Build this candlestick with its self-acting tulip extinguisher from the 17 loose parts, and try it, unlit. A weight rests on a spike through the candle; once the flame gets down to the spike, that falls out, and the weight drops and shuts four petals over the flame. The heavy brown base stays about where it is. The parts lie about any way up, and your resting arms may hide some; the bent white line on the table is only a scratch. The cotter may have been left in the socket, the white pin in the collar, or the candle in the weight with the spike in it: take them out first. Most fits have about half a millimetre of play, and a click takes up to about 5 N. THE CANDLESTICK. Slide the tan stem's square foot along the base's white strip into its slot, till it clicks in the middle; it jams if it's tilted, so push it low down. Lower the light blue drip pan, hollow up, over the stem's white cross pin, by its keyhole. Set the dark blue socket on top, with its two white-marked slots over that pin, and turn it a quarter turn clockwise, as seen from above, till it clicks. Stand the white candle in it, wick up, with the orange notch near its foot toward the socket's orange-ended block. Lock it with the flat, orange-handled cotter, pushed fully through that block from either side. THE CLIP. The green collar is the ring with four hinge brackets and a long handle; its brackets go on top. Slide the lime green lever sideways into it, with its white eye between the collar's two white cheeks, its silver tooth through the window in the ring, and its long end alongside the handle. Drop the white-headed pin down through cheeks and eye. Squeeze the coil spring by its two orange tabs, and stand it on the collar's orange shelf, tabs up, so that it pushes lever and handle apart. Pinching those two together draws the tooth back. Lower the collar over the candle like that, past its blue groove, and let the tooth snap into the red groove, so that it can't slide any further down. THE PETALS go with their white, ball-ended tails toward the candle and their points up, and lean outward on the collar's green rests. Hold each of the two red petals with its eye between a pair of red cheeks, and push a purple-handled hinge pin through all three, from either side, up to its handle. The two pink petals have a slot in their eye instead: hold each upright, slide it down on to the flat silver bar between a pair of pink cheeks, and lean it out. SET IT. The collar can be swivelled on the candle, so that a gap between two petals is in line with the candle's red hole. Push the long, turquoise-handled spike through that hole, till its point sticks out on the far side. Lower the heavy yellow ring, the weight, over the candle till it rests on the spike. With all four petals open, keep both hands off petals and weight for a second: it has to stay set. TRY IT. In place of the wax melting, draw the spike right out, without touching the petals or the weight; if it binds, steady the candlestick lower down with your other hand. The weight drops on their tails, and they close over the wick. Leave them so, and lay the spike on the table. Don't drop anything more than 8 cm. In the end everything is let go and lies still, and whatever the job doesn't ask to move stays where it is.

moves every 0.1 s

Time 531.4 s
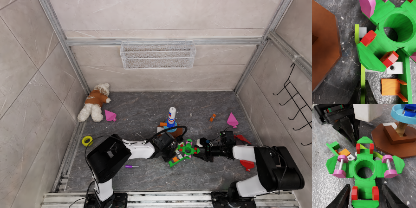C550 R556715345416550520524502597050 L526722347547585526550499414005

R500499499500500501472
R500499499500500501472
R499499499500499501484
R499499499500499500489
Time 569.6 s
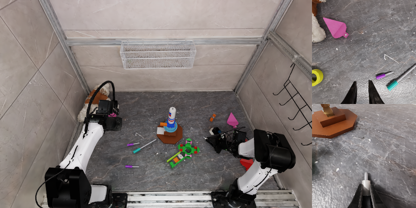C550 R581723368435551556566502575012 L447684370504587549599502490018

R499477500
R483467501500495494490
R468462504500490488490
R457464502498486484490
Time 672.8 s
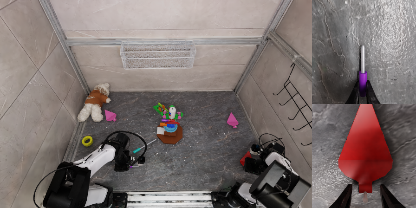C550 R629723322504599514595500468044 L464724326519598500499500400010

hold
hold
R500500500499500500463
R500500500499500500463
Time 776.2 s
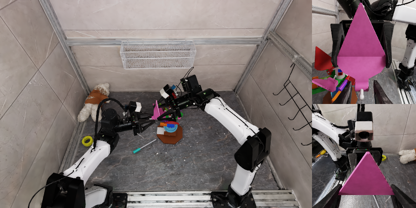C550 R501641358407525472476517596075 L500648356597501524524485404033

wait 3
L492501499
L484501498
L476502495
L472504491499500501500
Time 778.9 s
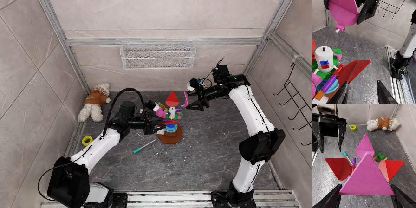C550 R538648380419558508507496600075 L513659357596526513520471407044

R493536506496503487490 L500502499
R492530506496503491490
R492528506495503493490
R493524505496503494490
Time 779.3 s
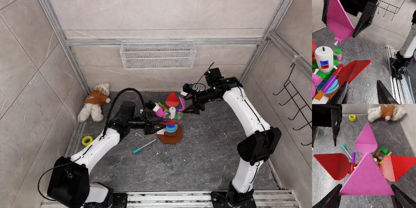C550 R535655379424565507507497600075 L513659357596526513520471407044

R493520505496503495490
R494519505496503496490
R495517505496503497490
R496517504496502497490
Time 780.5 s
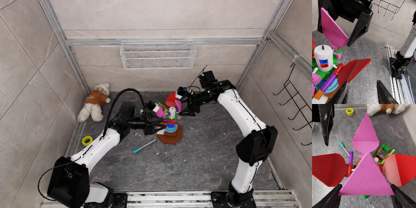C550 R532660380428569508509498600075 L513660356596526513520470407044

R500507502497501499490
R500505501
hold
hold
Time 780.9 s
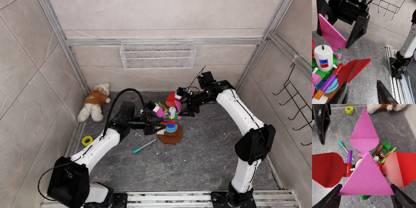C550 R532663381429570507510500599075 L513660356596526513520470407044

hold
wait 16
R500502500
R500505500
R499505500
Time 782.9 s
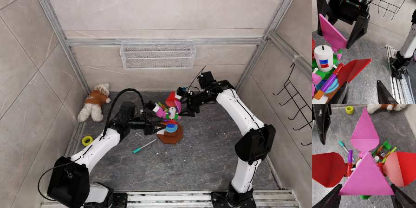C550 R532663381429570507510501599075 L513660356596526513520470407044

R500508500
R500511500
R500510499
R500505499
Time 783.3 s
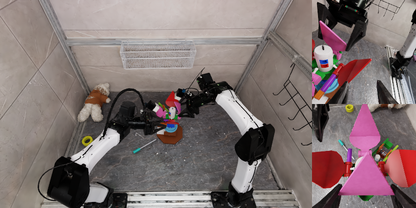C550 R532665381429570506510502599075 L513660356596526513520470407044

hold
hold
hold
hold
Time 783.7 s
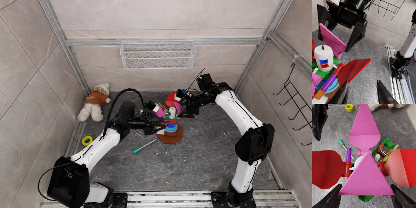C550 R532666381429570506510502599075 L513660356596526513520470407044

R500498499
R500497499
R500498500
hold
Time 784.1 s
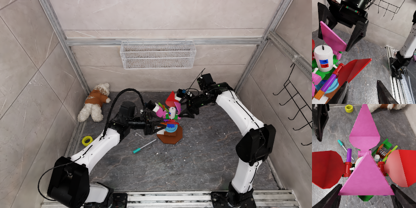C550 R532665381428569507510500599075 L513660356596526513520470407044

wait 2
R500504500
R500507500
R500507500
R500507500
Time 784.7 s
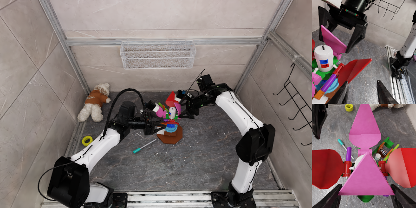C550 R532667380429570507510501599075 L513660356596526513520470407044

R501506501
R501506501
R501504501
R501504501
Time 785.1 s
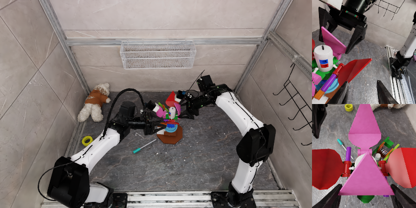C550 R532668380428569507510500599075 L513660356596526513520470407044

R501504501
R501504500
R501504500
R501504500
R501504501
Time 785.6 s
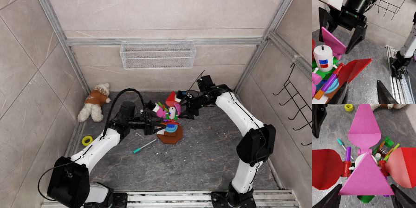C550 R532668380428569508510500599075 L513660356596526513520470407044

R500500500
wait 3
L489510499501499502500
L478521498502498504500
L474526497502497505500
R501500500501499504490 L471530497503497506500
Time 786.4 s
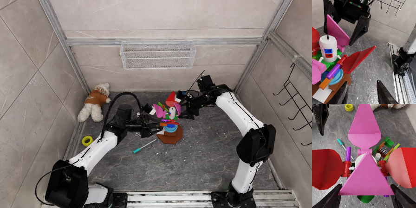C550 R532668380428569507510500599075 L508665356595529516524472407044

R503501501501499507490 L471532495503498507500
R503501500501498510490 L468535493504498508500
R504502499502498513490 L467536493504498508500
R503501498503499515490 L467536491503498508500
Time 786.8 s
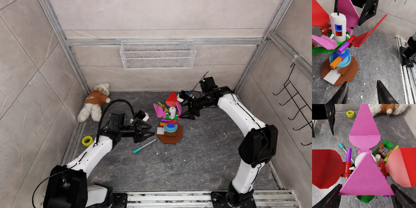C550 R533668380422562507510501600075 L497675354591535522531478407044

R503501498503500516490 L468536491503499508500
R503501499503501516490 L468536491503499508500
R503500499502502516490 L468536490503499507500
R503501499501503516490 L468536489504499507500
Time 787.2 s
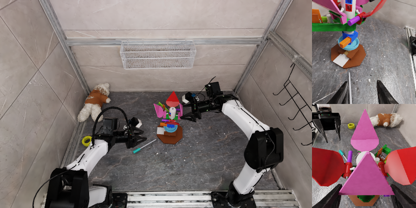C550 R535668380413548510511499599075 L486686353587541527537484408044

R501500499500502511490 L479524490503501505500
R501501499500503511490 L480523490503501505500
R501501499501504512490 L477525491503501505500
R503502497501505514490 L471533489502499506500
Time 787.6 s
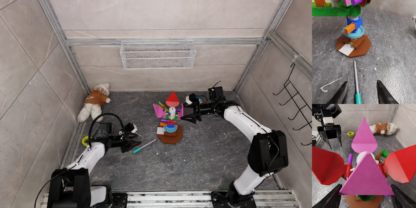C550 R536668379408537513514499599075 L479693352583545532540491409044

R502501499500504510490 L479526490500500504500
R501500500500504509490 L481528489499501504500
R502501500500504509490 L479529490500501504500
R503501498501504509490 L477532489499500504500
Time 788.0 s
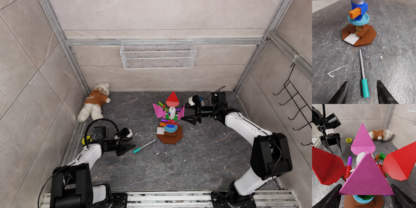C550 R536668379405527517517498598075 L471700351580549536543497410044

R502501498500504508490 L479529489498500504500
R501501499500503507490 L488525490499501503500
R501500499500503505490 L493524492
R501501499500503504490 L496523493498501502500
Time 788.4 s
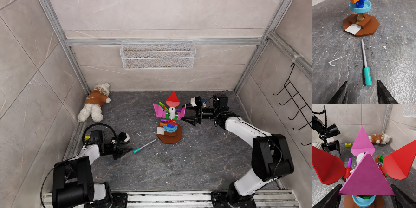C550 R537668379404521519519499598075 L467707349578551537543499410044

R501501499500503503490 L496520496
R502501499500503503490 L496516498
R502501499500503502490 L495516498498499501500
R502501498500503502490 L495516497497498501500
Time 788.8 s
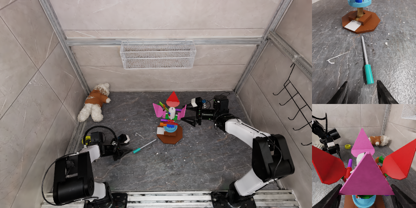C550 R537668378404518521521500598075 L466710349577551537543501410044

R502501499500503502490 L495517496497498501500
L496515497497499501500
L497513497496499501500
L497510497496499501500
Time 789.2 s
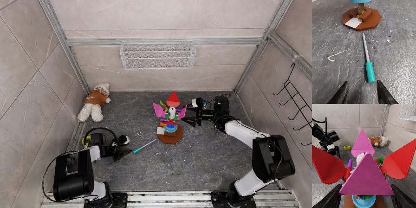C550 R537668378404517522522500597075 L465712350577552538543503410044

L498508496496499500500
L498508495495499500500
L498508494495499500500
L499509494495499500500
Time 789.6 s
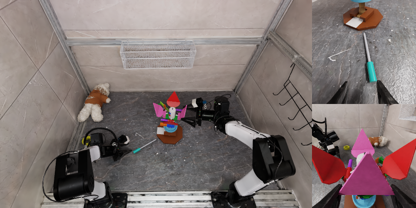C550 R537668378404517523523500597075 L465713350576552539544503410044

L499508494495500499500
L500506495496500499500
L500502497
hold
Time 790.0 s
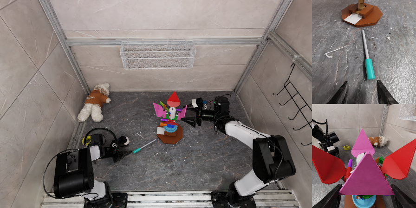C550 R537668378404517523523500597075 L465715349576553537544500410044

hold
hold
hold
hold
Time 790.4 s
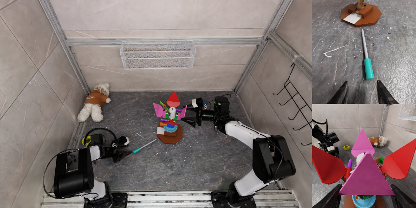C550 R537668378404517523523500597075 L465715348576553537544499410044

R500500500500500500514
R500500500500500500512
R500500500500500500509
R499497501
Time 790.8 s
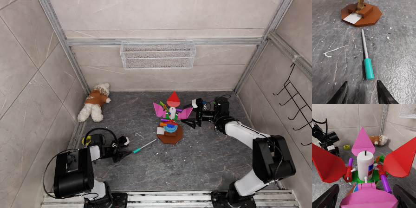C550 R537669378404517523523501597086 L465715348576553537544499410044

R499496501
R500496501
R500496501
R500496501
R499496501
R500496501
R500496501
R500497501
R499496501
R499497501
R500497501
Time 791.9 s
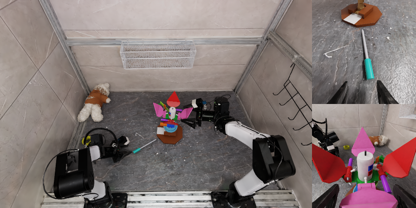C550 R537669378404517523523501597086 L465714348576553537544499410044

R500497501
R500498500
hold
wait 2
L505504498500497500500
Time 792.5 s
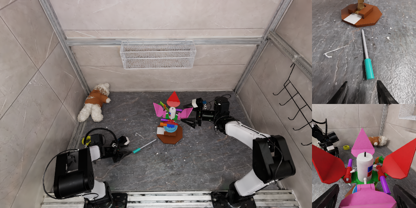C550 R537668378404517523523500597086 L465714349576553537544500410044

L510508496500493500500
L513512493500490500500
L513514495499488501500
L506509504501489501500
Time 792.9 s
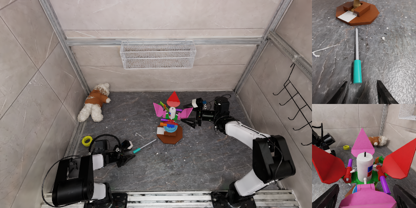C550 R537668378404517523523500597086 L470718344575553540548498413044

L501507511502491501500
L499506515502493501500
L501510511501495502500
L501510506499496502500
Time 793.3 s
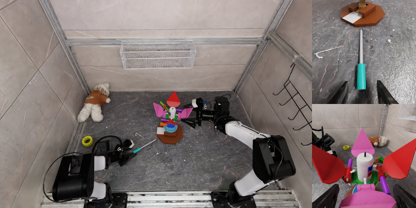C550 R537668378404517523523500597086 L471719347573552544552500415044

L501510504499496502500
L501511504499496501500
L503513503499497501500
L502513503499497501500
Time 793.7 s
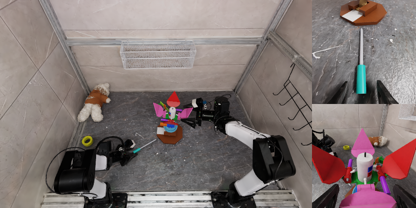C550 R537668378404517523523500597086 L472721347573552545553499415044

L501508504500497502500
L499506503500497502500
L498505501500497502500
L498506500499498502500
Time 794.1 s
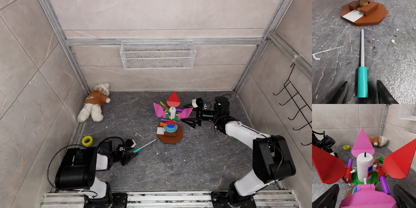C550 R537668378404517523523500597086 L473721348573552545553500415044

L498506499
L498506499
L499506499
L499505499
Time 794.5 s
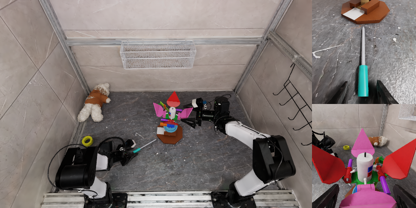C550 R537668378404517523523500597086 L472722348571553546554500416044

L500503499
L500500500
hold
hold
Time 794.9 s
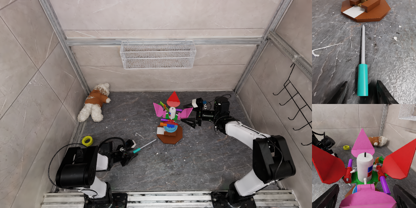C550 R537668378404517523523500597086 L472723348571554546555500416044

L500499500500500499460
L500499500501500499460
L500499500501500499478
L500499500500500500487
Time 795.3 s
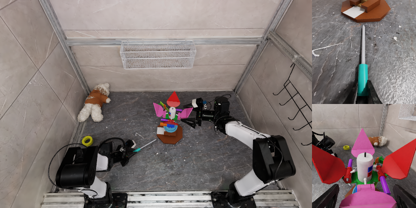C550 R537668378404517523523500597086 L472723348571553546555500416014

L500499501500500500487
L500499501500500500487
R509499498 L500488501
R519497495 L500476501
R530497492 L501462502503498502490
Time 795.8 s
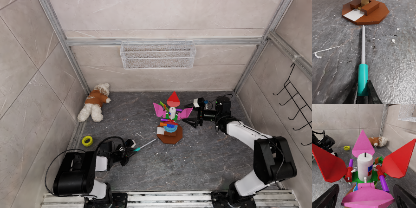C550 R540667378404516523524500597086 L472718348571552548555502416014

R538498489 L501456502505497505490
R539502486 L502459498504496507490
R525505487498497499500 L500478496499496505490
R518506488498497499500 L498479495499496504490
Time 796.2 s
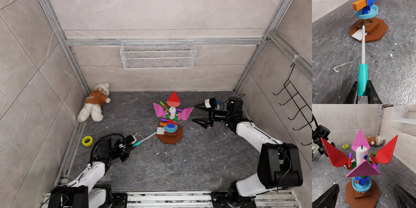C550 R552666376405516525526500597086 L473704349568550554556513418014

R516504490498497499500 L498476493500496503490
R519500491 L500461494506497503490
R516498494 L500465497506498503490
R508499494 L500466497504499500490
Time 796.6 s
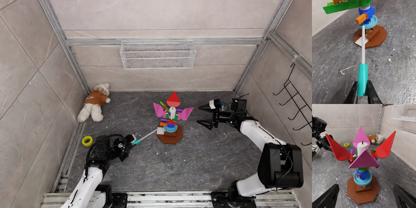C550 R557666374405517525525500597086 L474694347566548558556519420014

R502501494 L500467496501499498490
R501499496 L501458495503500497490
R501498498 L501463497504500497490
R501497499 L506464503500503496490
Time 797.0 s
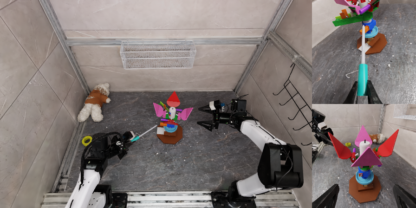C550 R557667373404518523524501597086 L474684347567544560557521421014

R501497500 L511466508494506494490
R501498500 L515459513493507493490
L519467517490507494490
L520478514488507496490
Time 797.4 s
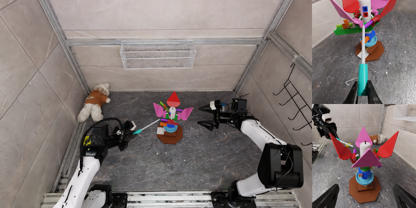C550 R557666373404517523523500597086 L478675353571546553554511417014

L519485513488506497490
L514490510489504498490
L513493507493503498490
L512494505497502498490
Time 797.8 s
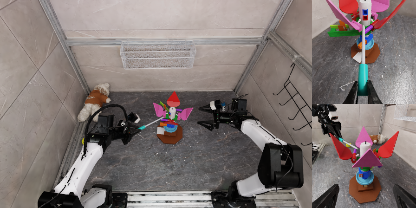C550 R557666373404517523523500597086 L482674357574550545551502414014

L512494504
L510493505
L509492508
L508493510
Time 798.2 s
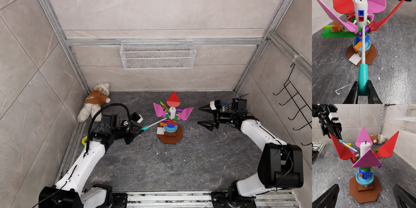C550 R557666373404517523523500597086 L486675357576550542549498413014

L508493511502499500490
L505493509
L502493508
L500493506503498501490
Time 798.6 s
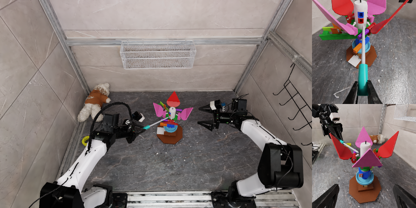C550 R557666373404517523523500597086 L487675358576550541549497413014

L499493506503498501490
L499493506503499501490
L499493505503499501490
L500493505
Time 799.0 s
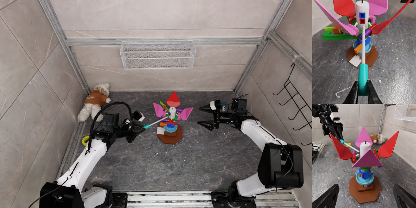C550 R557666373404517523523500597086 L487674359575550542550498413014

L500495503
L500497501
L501499500
hold
L503498500499499500490
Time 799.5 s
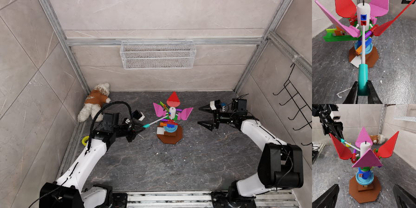C550 R557666373404517523523500597086 L487673359575550543550500413014

L505498500498498500490
L507498501
L506500503
L506500505
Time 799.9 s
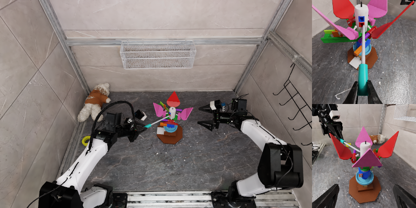C550 R557666373404517523523500597086 L489673359575551543550499414014

L506500506
L504498505
L502498504
L500499503
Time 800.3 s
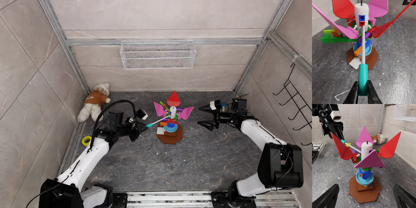C550 R557666373404517523523500597086 L490673360574552543551498414014

L501499502
L501499502
L501499502
L501499502
hold
